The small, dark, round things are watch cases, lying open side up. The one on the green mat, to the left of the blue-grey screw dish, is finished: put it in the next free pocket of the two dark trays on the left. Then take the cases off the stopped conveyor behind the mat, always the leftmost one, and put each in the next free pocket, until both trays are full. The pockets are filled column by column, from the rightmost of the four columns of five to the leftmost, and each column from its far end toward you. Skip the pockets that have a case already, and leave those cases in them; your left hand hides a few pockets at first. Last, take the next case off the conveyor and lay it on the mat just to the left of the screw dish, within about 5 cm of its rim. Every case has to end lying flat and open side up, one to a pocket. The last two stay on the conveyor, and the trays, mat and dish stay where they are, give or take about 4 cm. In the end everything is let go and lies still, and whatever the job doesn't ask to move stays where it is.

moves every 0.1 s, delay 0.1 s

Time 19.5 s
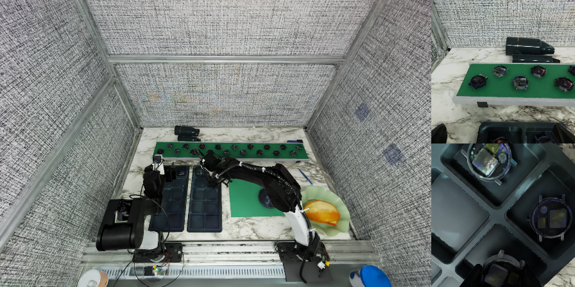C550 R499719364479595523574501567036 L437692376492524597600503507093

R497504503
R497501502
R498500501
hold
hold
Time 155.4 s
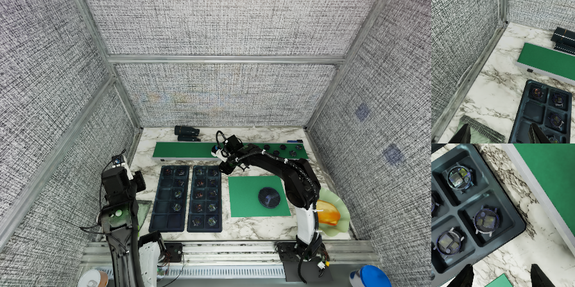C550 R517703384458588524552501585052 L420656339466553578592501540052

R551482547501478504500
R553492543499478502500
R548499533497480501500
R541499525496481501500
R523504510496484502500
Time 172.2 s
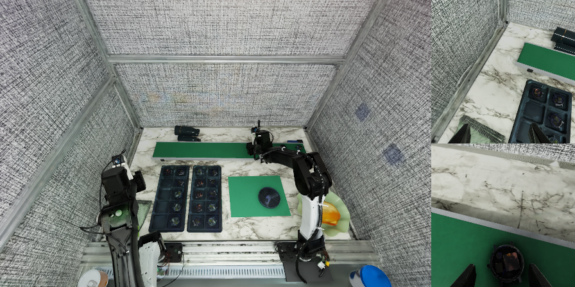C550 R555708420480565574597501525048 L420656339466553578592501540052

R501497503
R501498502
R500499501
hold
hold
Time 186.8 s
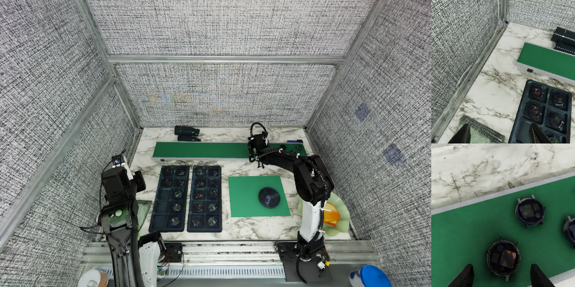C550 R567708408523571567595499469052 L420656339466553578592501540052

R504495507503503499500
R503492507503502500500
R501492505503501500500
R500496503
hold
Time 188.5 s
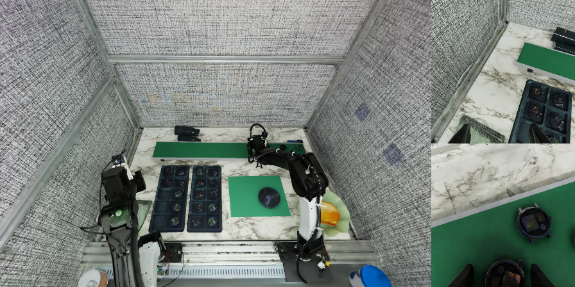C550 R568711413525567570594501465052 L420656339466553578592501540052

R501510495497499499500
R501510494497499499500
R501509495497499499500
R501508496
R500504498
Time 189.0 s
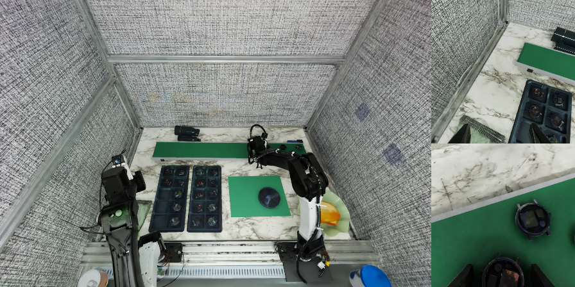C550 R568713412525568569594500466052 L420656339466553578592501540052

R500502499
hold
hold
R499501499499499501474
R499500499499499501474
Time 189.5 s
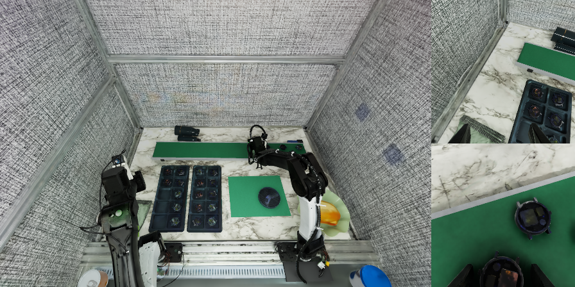C550 R568714412525568569594499466046 L420656339466553578592501540052

R500500499499500500486
R500500499500500500491
R500500499499500500491
R499500499500500500491
R500497498
R500493498
R500482495
R501470493
R500459490
R497449491501499501490
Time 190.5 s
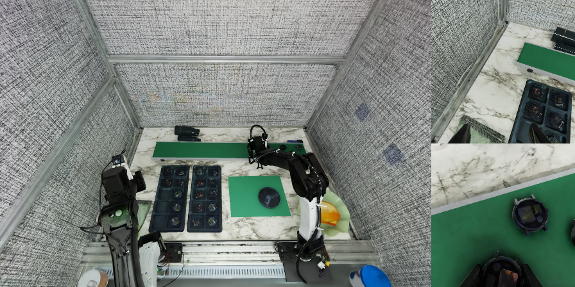C550 R569713410526570567594498466036 L420656339466553578592501540052

R483449489504496502490
R470455488505492502490
R446467479505486502490
R429478471503482501490
R421486464502479501490
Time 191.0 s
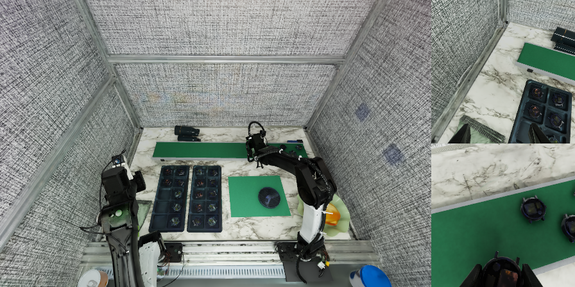C550 R557702402517570569597498478036 L420656339466553578592501540052

R419487464503478502490
R422486464504478502490
R421482467505479503490
R419480468505479504490
R416479469505479505490
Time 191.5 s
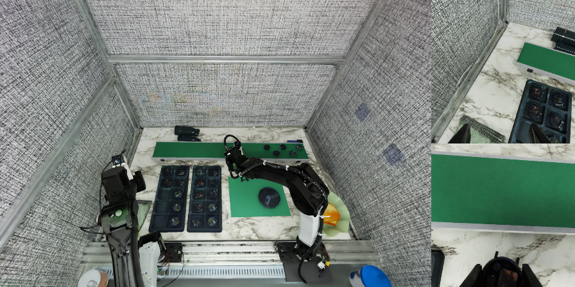C550 R529705386499572569600496506036 L420656339466553578592501540052

R414480471505478505490
R413485471504478505490
R414492469503478503490
R414493468503478503490
R413491467503478503490
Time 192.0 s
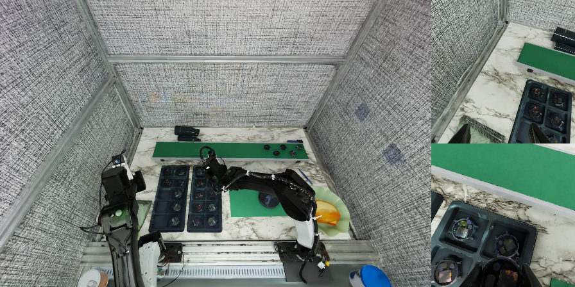C550 R496703372476571567593498536036 L420656339466553578592501540052

R414490466502477503490
R415490465502477503490
R416492463501477502490
R419494462501477501490
R420496461501477501490
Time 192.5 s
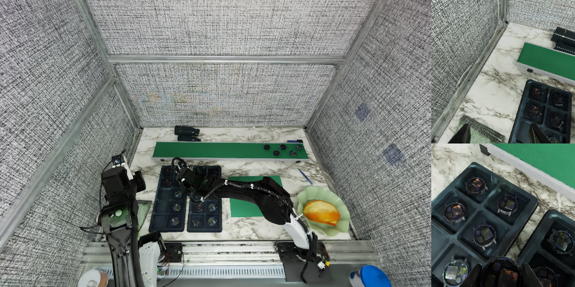C550 R459703357454569556577500564036 L420656339466553578592501540052

R435501467500481500490
R448505474500484499490
R468514485500490499490
R480519492500494499490
R489522496500497500490
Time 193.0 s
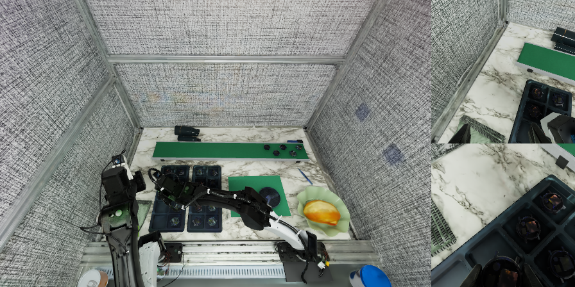C550 R440708347445570545563500577036 L420656339466553578592501540052

R488518499
R488507500502499503490
R487499501502499505490
R487492501503499506490
R486487502503499507490
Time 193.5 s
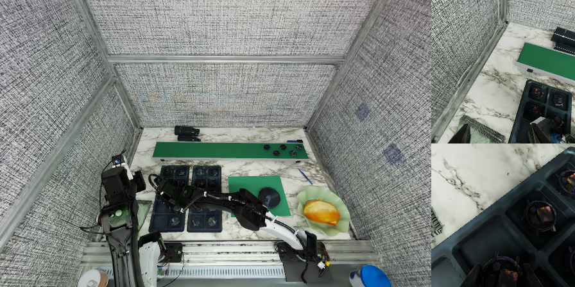C550 R441717347448573544563498578036 L420656339466553578592501540052

R487486501503500507490
R488487501502500506490
R489488501502500506490
R489488501502500505490
R490489501502500505490
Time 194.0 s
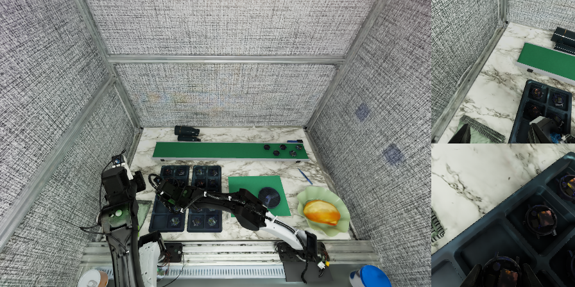C550 R439716347446571544562499578036 L420656339466553578592501540052

R493491501501500504490
R497496501
hold
hold
hold
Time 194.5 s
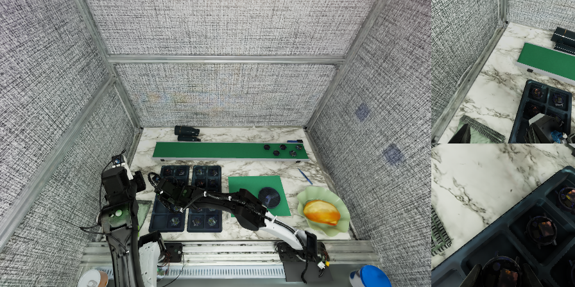C550 R437714348443569545562500578036 L420656339466553578592501540052

hold
R499504500
R497508500
R496512501
R495517501
R496515501
R497512501
R497505500
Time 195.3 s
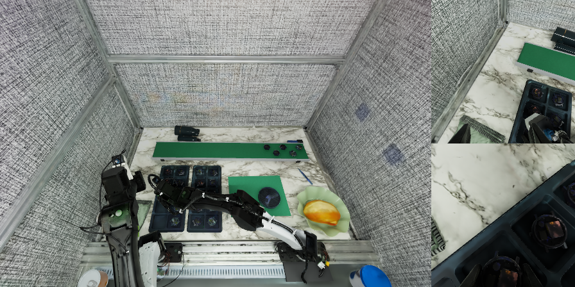C550 R436719349444569545562500578036 L420656339466553578592501540052

R498500500
hold
hold
hold
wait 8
R500502499500500500514
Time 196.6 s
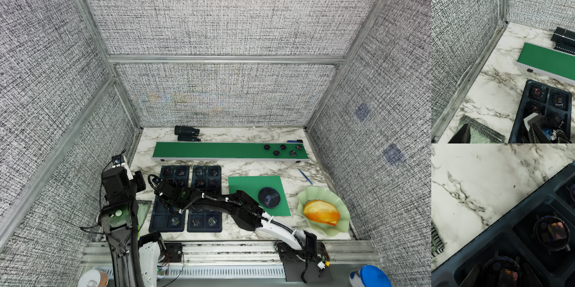C550 R436719349443569545563500578036 L420656339466553578592501540052

R500501500500500500507
hold
R501502499
R501503499
R501502499
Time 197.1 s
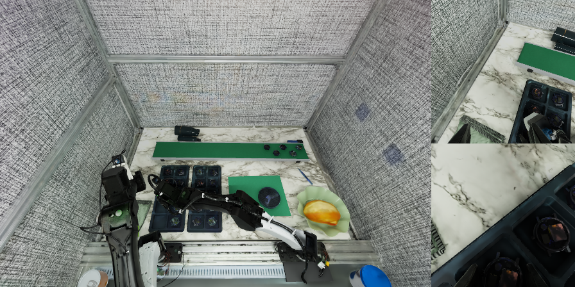C550 R435719349443568545562501578043 L420656339466553578592501540052

R501502499
R502499499
R503496499
R506484498
R508472497
R512460496
R515448496
R524443502500502500510
R532442509501504502510
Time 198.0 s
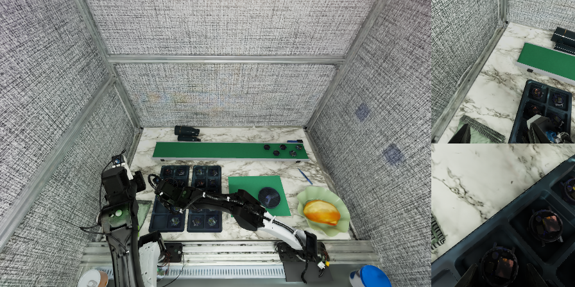C550 R439714348445570545563500578047 L420656339466553578592501540052

R551454521501507501506
R565465533501510502500
R574470546501512503500
R575469551502513505500
R573466549503513507500
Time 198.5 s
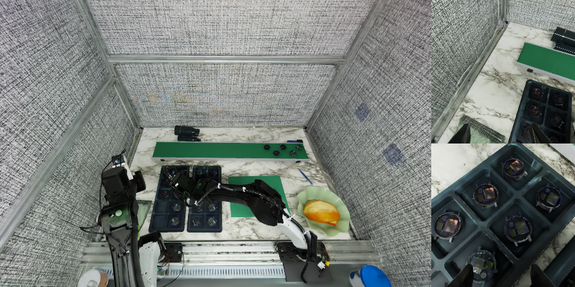C550 R465710357455575549571497570052 L420656339466553578592501540052

R570464544504511507500
R568465541504510507500
R569467542504510506500
R571471542503510505500
R573474541503509504500
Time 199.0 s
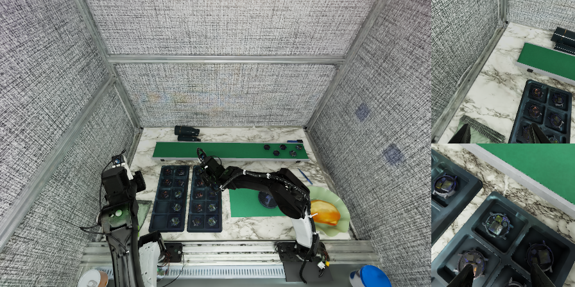C550 R496706375463574556583499556052 L420656339466553578592501540052

R574476539503508504500
R574477538503508503500
R573477537503508503500
R572477537503508502500
R572479536503507502500
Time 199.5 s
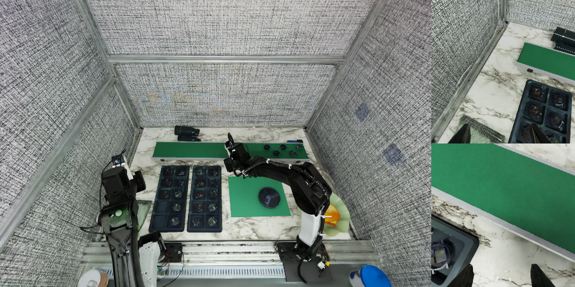C550 R524705390472574561591500542052 L420656339466553578592501540052

R573480536503507501500
R574481535502507501500
R574481534502507501500
R572480535502506501500
R570481537502506500500
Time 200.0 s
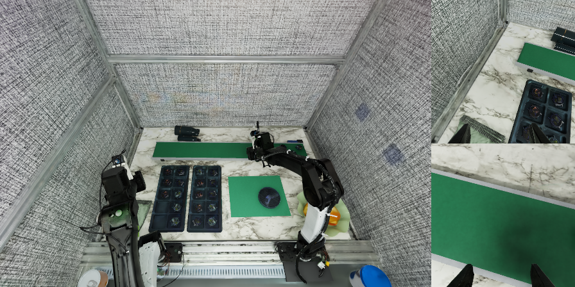C550 R560701408483573566597501524052 L420656339466553578592501540052

R561490533500505500500
R553500526498504499500
R533510515497501499500
R518515509497499499500
R506516505498498500500
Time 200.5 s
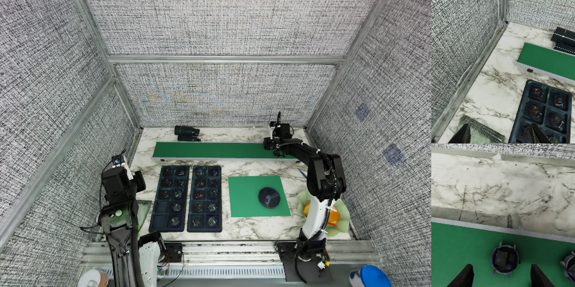C550 R581703419490574567599500514052 L420656339466553578592501540052

R500514506500497500500
R499505506502497501500
R500499506503498501500
R500495504503498500500
R500495503
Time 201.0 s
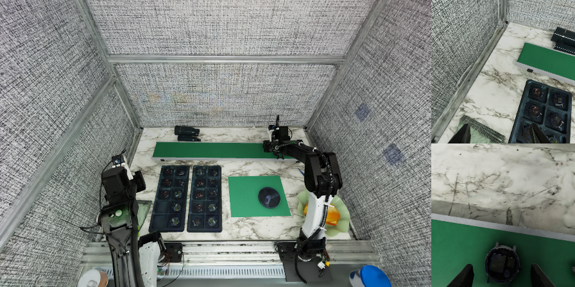C550 R581708420489574566599501515052 L420656339466553578592501540052

R500496502
R501497501
R502497501
R502497501
R501496501
R500497500
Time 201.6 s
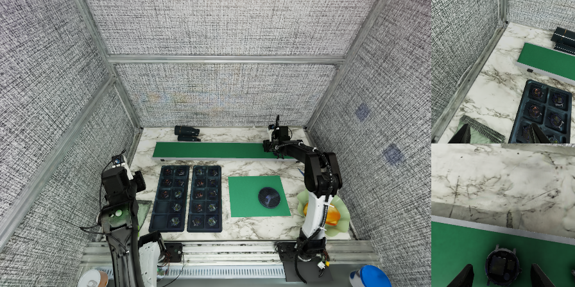C550 R580708421489574566599500517052 L420656339466553578592501540052

R500497500
R501497500
R501497500
R501497500
R501497500
R501502501
R501506502
R500511503
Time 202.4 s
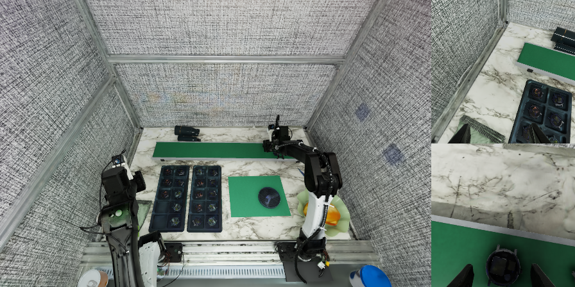C550 R580708421488573567599500517052 L420656339466553578592501540052

R500518503
R500522502
R500523500
R500518498
R500513497
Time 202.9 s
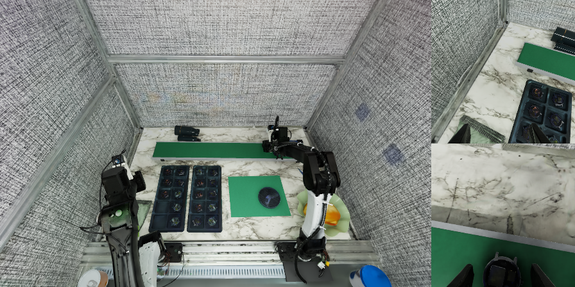C550 R580711423488573568599500517052 L420656339466553578592501540052

R500510498
R501511497
R500511497
R500511497
R500511497
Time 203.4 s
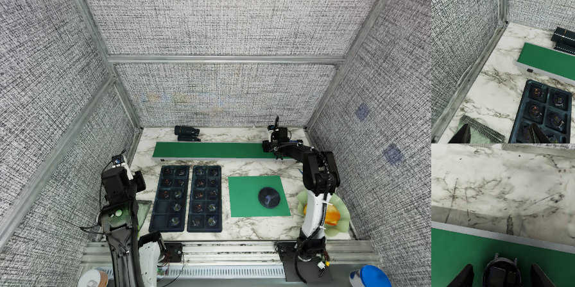C550 R580711423488572568599500517052 L420656339466553578592501540052

R500508497
R500504498
hold
hold
hold
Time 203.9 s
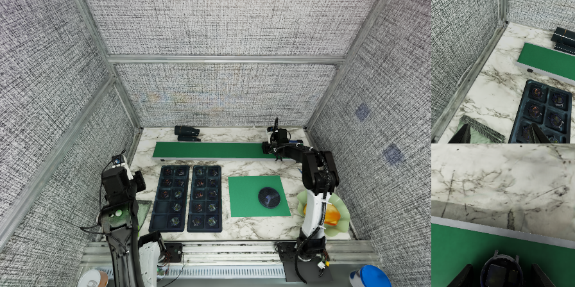C550 R580714422488574567599500517052 L420656339466553578592501540052

R500499500500500501474
R500499500500500501474
R500499500500500500485
R500499500500500500491
R500500500500500500491
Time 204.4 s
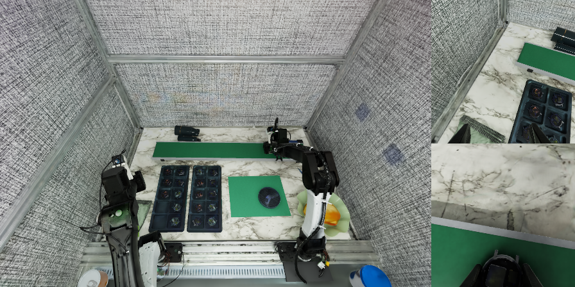C550 R580714422488574567599500517036 L420656339466553578592501540052

R500500500500500500491
R500496499
R500492498
R500480495
R500468493
R498457489
R496447488501499500490
R481449484503494501490
R467457479504490501490
R444471467503484501490
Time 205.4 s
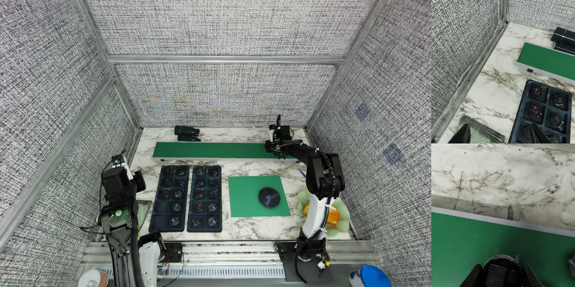C550 R580705418487575565598501518036 L420656339466553578592501540052

R427484455501479500490
R420491450501476500490
R420488452503476500490
R423484455504476501490
R423481457506476502490
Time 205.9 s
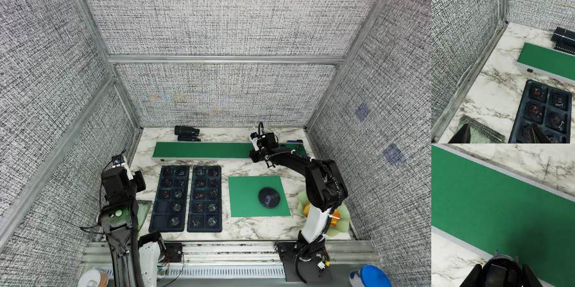C550 R548704397469577555588502547036 L420656339466553578592501540052

R422480458506476503490
R422482456506477503490
R422483456505477503490
R422484455505477503490
R422485455504477503490
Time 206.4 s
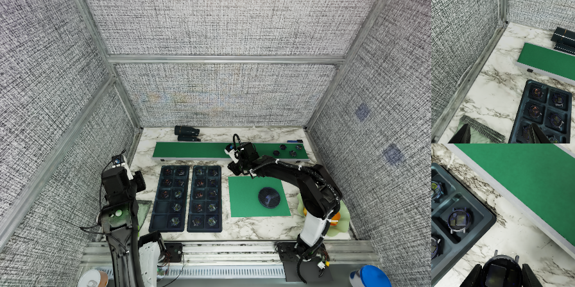C550 R517704377452576543568503573036 L420656339466553578592501540052

R421485458504477503490
R419488459504477503490
R420492457503476502490
R422495454502476501490
R422495453501476500490
